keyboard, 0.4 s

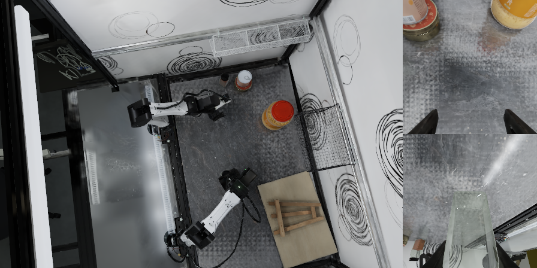R 126 1401 16, -23 91 34, -84 -1 -54, 44. L 107 1434 363, 64 76 13, 38 -16 -91, 74. Camera 1537, 0 99 16, 100 0 0

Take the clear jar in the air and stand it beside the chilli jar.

R> x44 L> d3 f2 s39 e10 l5
